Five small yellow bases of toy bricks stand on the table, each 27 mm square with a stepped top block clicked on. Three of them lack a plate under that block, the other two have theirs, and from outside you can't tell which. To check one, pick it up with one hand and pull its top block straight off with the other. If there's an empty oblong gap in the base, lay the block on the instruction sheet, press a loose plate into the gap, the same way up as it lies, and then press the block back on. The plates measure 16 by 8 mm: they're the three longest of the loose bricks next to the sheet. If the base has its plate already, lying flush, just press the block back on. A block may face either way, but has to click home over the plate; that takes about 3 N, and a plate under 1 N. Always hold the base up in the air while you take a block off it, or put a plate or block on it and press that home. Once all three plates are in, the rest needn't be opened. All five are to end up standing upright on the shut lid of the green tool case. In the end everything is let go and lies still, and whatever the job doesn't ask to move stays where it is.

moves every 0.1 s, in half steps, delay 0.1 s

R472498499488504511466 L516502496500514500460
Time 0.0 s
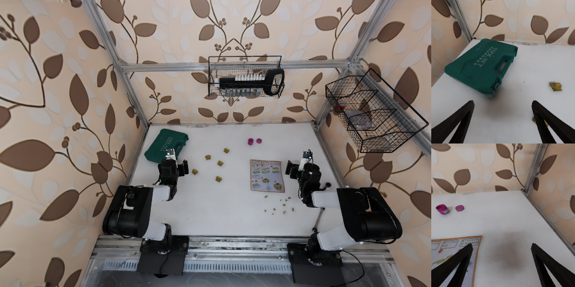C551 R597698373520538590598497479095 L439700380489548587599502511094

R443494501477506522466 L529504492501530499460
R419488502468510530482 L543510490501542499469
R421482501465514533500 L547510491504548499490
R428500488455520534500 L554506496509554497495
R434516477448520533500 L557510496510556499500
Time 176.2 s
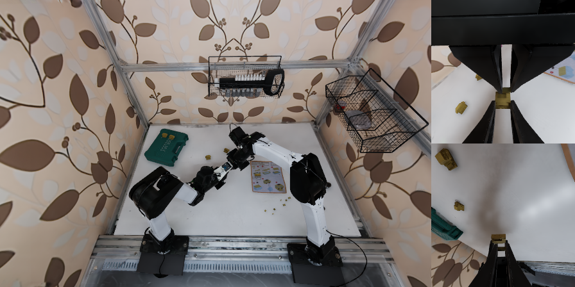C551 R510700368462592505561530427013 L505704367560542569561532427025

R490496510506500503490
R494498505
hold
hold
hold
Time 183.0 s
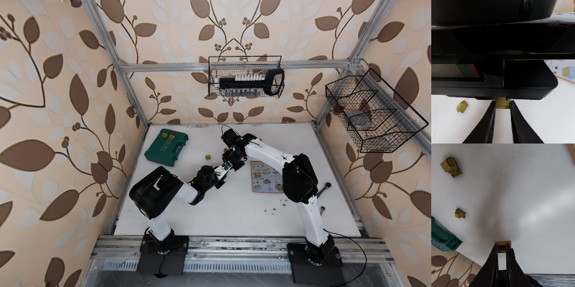C551 R507703371472595512560527425013 L505704368558542570562532429024

R507504496 L500504497
R504504496 L500504497
R504504496 L500504497
R506504497 L500504497
R509492495501498504490 L499504499
R512482492503498511490 L499504499
R509484492505498514490 L499504499
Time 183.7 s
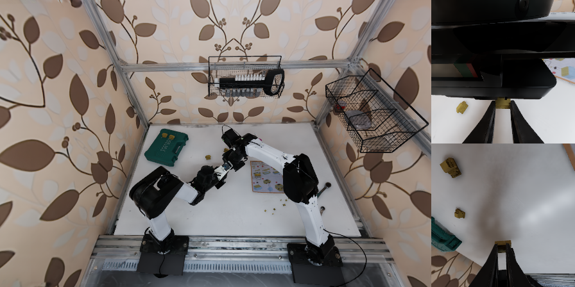C551 R508703370471595512560528425013 L506703368559542569561532428024

R500488494508496514490 L493508501
R487518504510498510490 L487514504496494504490
R479546509513498505490 L484516504494494505490
R476564515513500499490 L486516502494494505490
R477572516514502495490 L491508503
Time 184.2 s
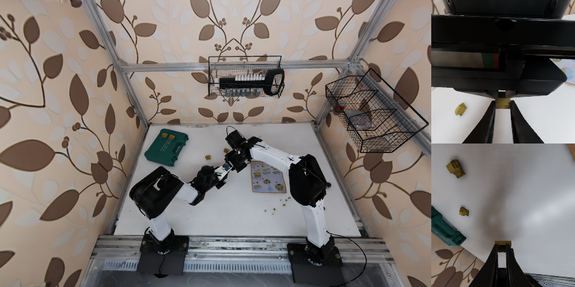C551 R507704370465592517558536427013 L505704367558543569561532428025

R482572519512506492490
R491566517506506492490 L506494500
R495560515503504489490 L511490497503504494490
R504544510503502486490 L514486498503504494490
R511528506503502486490 L517484498503506494490
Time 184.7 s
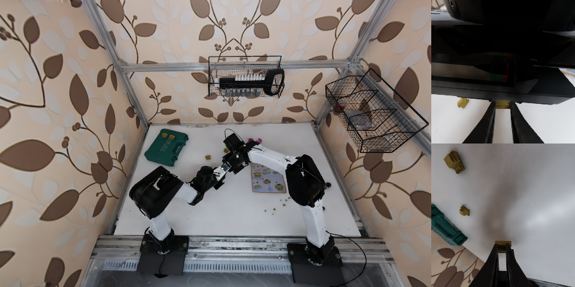C551 R504706371463591519557538427013 L502706368555546570562533429025

R515514505502502487490 L518482496504506493490
R520500501502500487490 L518482496504506493490
R520502501502500487490 L518482496504506493490
R516504502500500489490 L516484499503506494490
R513504505502500490490 L513486502503504494490
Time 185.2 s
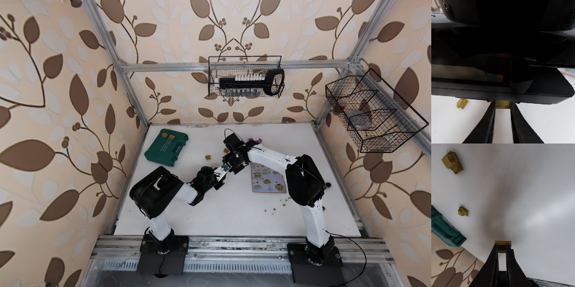C551 R505706370465592518557536426013 L503706367556545569562533429024

R511504506503500492490 L510486502503504494490
R508506506504500493490 L508488503
R508508506503500494490 L507490502
R508508506503500494490 L507490502
R508508506503500494490 L507490502
R513490502496496498490 L506490503
R518472499489492503490 L506490503
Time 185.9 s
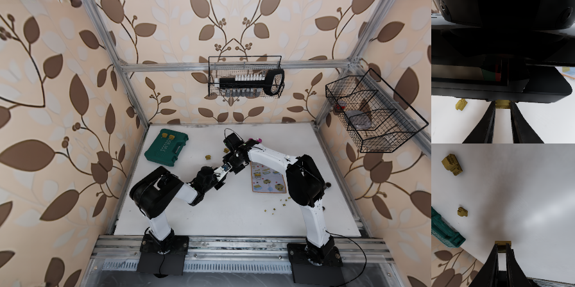C551 R506705370466592517557535426013 L504706367558544569561532428024

R518462496486490508490 L504490504
R513460493484486515490 L498498504
R506472486485486514490 L490512498496496504490
R503476486490488512490 L486520497496494507490
R497480489496490507490 L482524498494492508490
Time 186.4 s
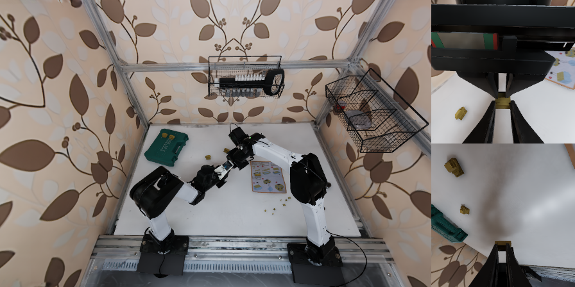C551 R509700370460591509558532425013 L507701368562538568561532427025

R496482493498492504490 L480526499493492510490
R496482493500494503490 L480524499493492510490
R496484493500494503490 L480526499493492510490
R496484493500494503490 L480526499493492510490
R497486494 L482526501494494508490
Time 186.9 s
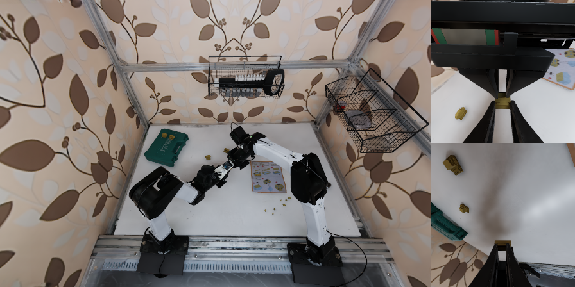C551 R509700370459591508558532425013 L507701368562539569561532427024

R497486494 L483526500494494508490
R497486494 L484526498494496508490
R497488494 L486526497494496508490
R499490496 L486526497493496507490
R499492493 L487528495493498507490
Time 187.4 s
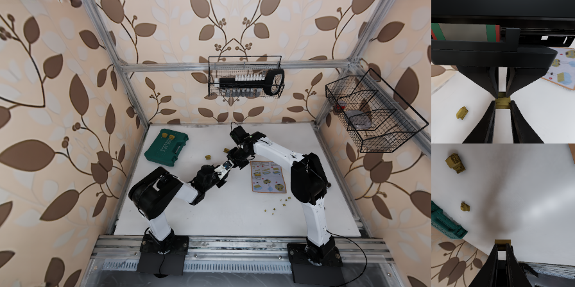C551 R509699370459591508559533427013 L507700368561538569561532428025

R500494494 L489526497493498507490
R500494500 L493524493494500505490
R500494506 L495522494494500505490
R498492510 L496522493494502505490
R498492510 L497518494494502505490
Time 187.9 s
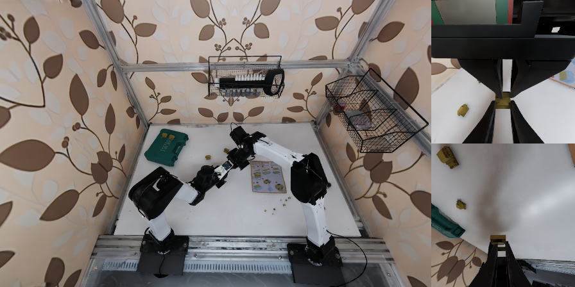C551 R509699368459591504560531426013 L506701368560540570562533429024

R498492510 L500516494496502504490
R498492510 L499514496
R500494508 L500510497
R500494506 L500506497
R498494504
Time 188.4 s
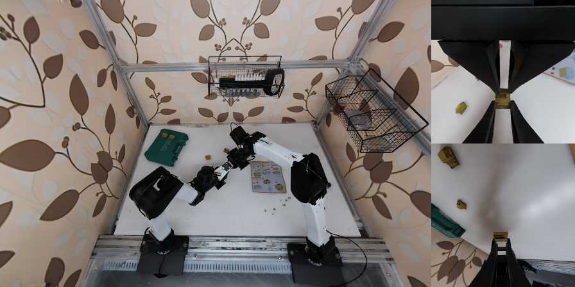C551 R509699369459591505560531426013 L505704367559542569561532428024

R500494503
R501496501
hold
hold
hold
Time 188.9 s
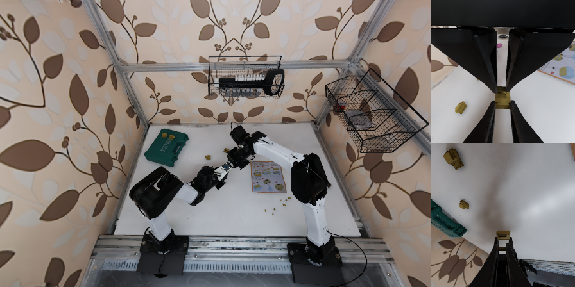C551 R509698369458591506560533427013 L505704367559542569561532428024

hold
R527508513492500494490
R552512528485500487490
R567530533478498480490
R580568529468498472490
R581612501457494466490
R573626484456492465490
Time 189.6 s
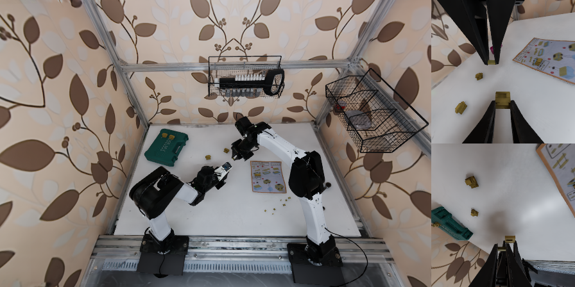C551 R518697379464593504560526424013 L505704367559542569561532428024

R553600475464492474490
R546582479470494477490
R541568486474496481490
R541568491475496482490
R541574486475498482490
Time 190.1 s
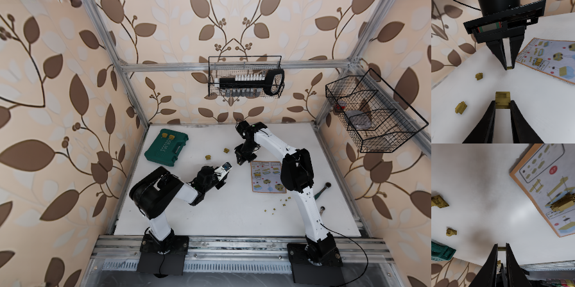C551 R524708379474596492565511424013 L505704367559542569561532428024

R536574483476498484490
R525566479481498488490
R517558484483498491490
R515556483485498493490
R513560485485498493490
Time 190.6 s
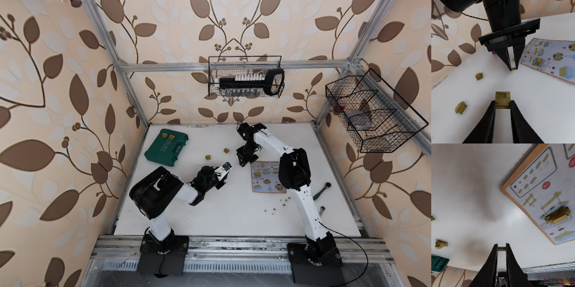C551 R527712379478597488565505424013 L505704367559542569561532428024

R513566485485500493490
R513564485485500493490
R513560485486500494490
R515560483485500493490
R515558481485500493516
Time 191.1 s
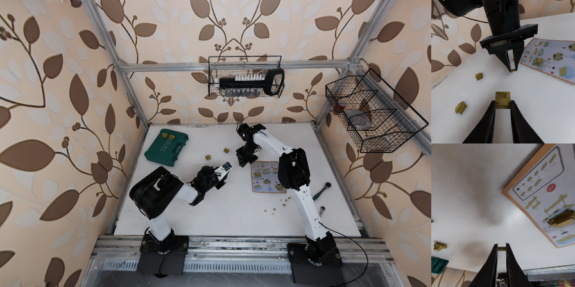C551 R526714379478597488565506424013 L505704367559542569561532428024

R515554481485500493516
R515554481485500493514
R515552481485500493500
R515552481485500493500
R515548481485500493500
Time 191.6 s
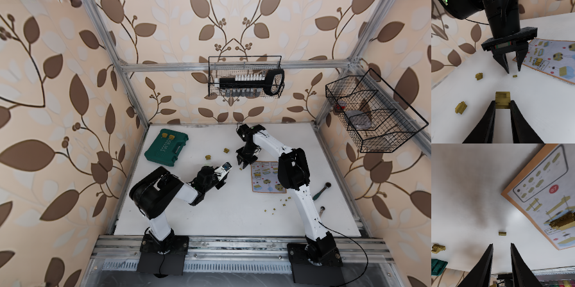C551 R527717379479597486565503424028 L505704367559542569561532428024

R510532485489500494500
R506510492
R506500495
R506500495
R506500495
R506500495
R506500495
R506500495
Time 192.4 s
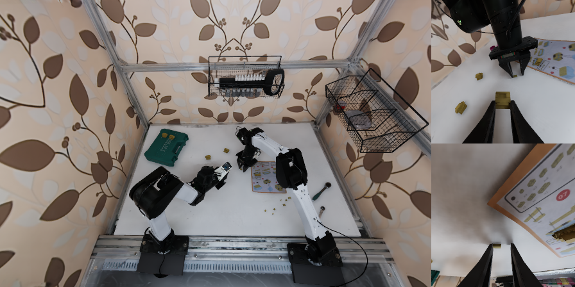C551 R527721378480596482566500424028 L505704367559542569561532428024

R504500496
hold
hold
hold
hold
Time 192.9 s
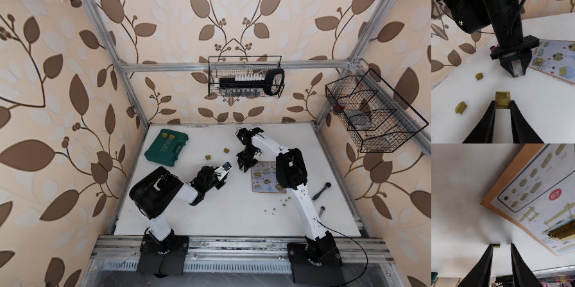C551 R528721377481596481565498424028 L505704367559542569561532428024

R497496506503500500500
R494494508504500499500
R491496511
R490498515
R488500517
R490504518507500502500
R491504517507500502500
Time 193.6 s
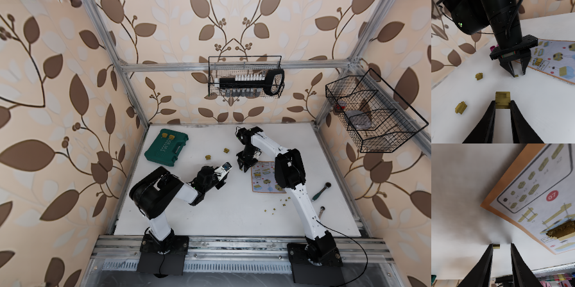C551 R528721377483596479566495425028 L505704367559542569561532428024

R490504518508500503500
R490504518508500503500
R490504518508500503500
R491504517508500503500
R491504517508500503500
R491504517508500503500
R491504517508500503500
R491504517508500503500
R490504515508500503500
R493502513507500502500
R493502513507500502500
R491502511507500502500
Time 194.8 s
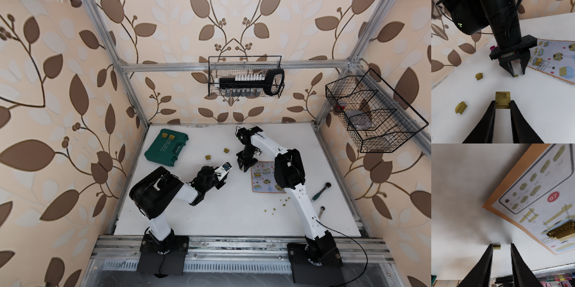C551 R528721377483596480566495425028 L505704367559542569561532428024

R493502510
R493502507
R497500494
R497500491
R497500491
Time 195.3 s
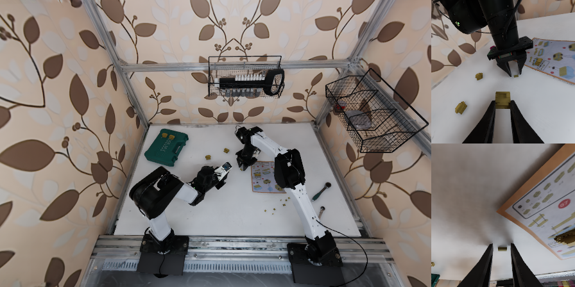C551 R528722380483597484566499425028 L505704367559542569561532428024

R496496490
R493494490
R493496490
R492498491
R492498491
R492498491
R492498491
R492498491
R492498491
R492498491
R492498491
R492498491
R492490491
R492484488
R492484488
R492486488
R492488488
R492492488
R492494488
R492496488
R492496488
R492496488
R492496488
R492496488
R492496488
R492498488
R492496488
R492496488
R492484488
R492470488
R490462487
R491458484494500503500
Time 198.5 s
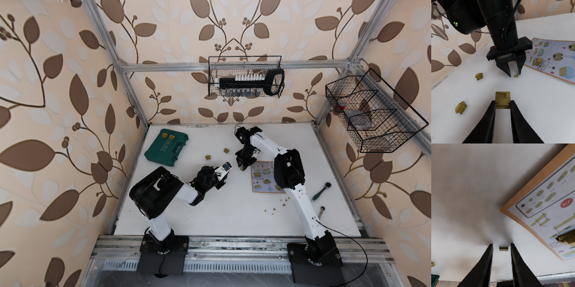C551 R526721381483598486566501425028 L505704367559542569561532428024

R496464479492500500500
R502470473489500500500
R505478470487500498500
R505482470487500498500
R505482473487502498500
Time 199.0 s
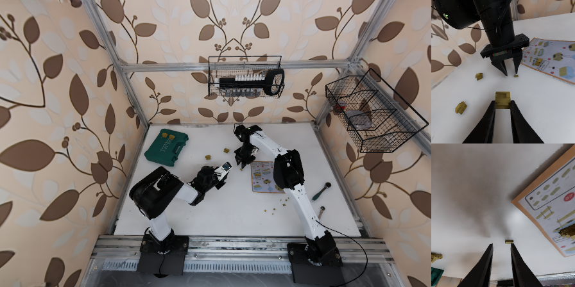C551 R525719382482598488567503425028 L505704367559542569561532428024

R505482473487502498500
R504482475489502500500
R502486479490500501500
R502490484493500501500
R500490492
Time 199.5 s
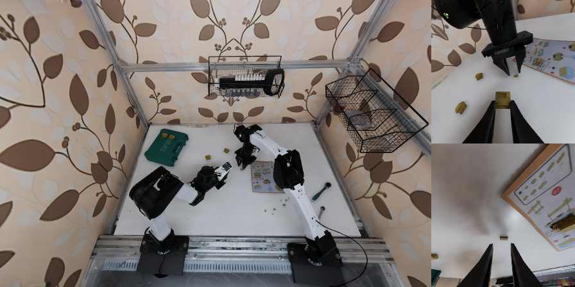C551 R526717379484597483566498425028 L505704367559542569561532428024

R499492499
R499492501
R498494504
R498494504
R498494504
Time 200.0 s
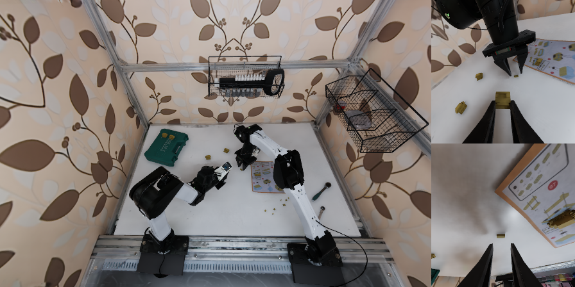C551 R526717378483597481566497425028 L505704367559542569561532428024

R498494504
R500494506
R498494504
R498496504
R500496503
R500496503
R500496503
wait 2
R500496503
R500504503
R500510503
R501516501
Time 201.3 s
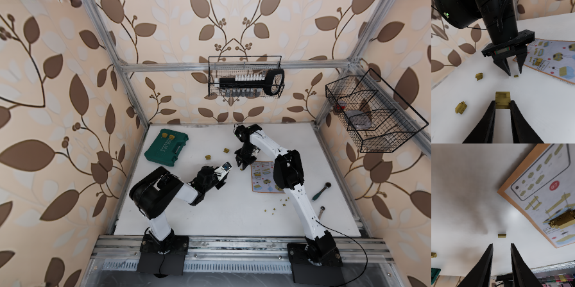C551 R526717379482597483566499425028 L505704367559542569561532428024

R504522499
R504524496
R506518497
R504514499
R504514499
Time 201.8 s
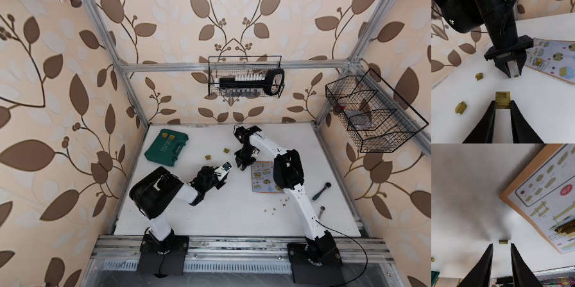C551 R526720379482597483566499425028 L505704367559542569561532428024

R506512497
R506512495
R507508493
R506506495
R506506495
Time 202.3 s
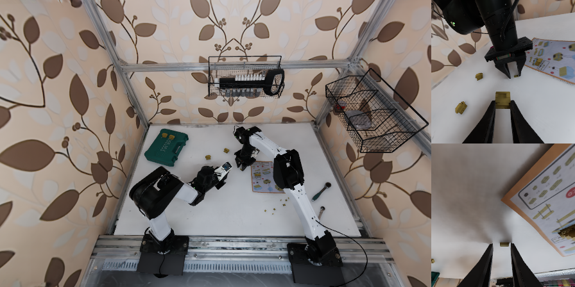C551 R526721379482597483566499425028 L505704367559542569561532428024

R504502496
R503502497
hold
hold
R503500500
R503502500
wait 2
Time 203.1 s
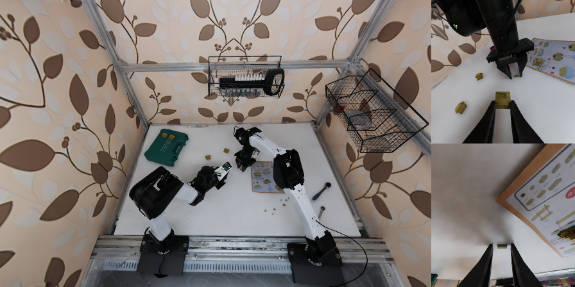C551 R526721378483597482566498425028 L505704367559542569561532428024

R500502500501498499481
R500502500501498499481
R501502499500498500490
hold
hold
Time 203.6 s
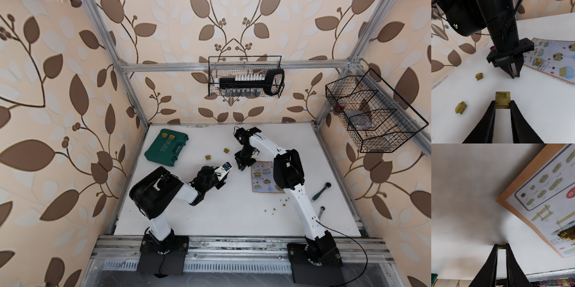C551 R526722378482597482566499425013 L505704367559542569561532428024

hold
R500502500500500500506
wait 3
R497476500505500509500
R494452497512502519500
R485424493519502526500
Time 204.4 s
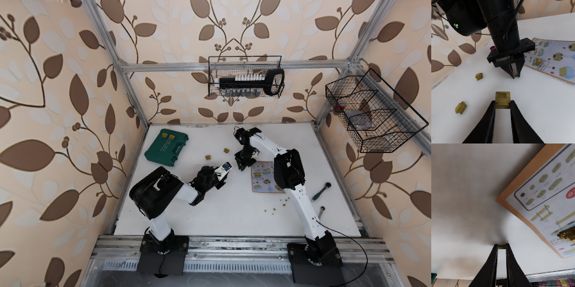C551 R527721376482597482567499426013 L505704367559542569561532428024

R470402498526502533500
R455394502532502536500
R446400496529502536500
R439420488523502533500
R430432484519502532500
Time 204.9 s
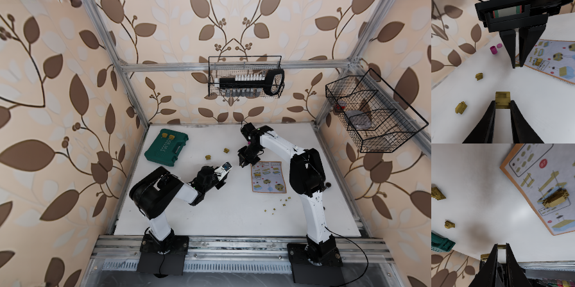C551 R524702373464593498564523427013 L505704367559542569561532428024

R427454484512502522500
R431468488507502516500
R439480494504504510500
R455486499501504507500
R463492505501504507500
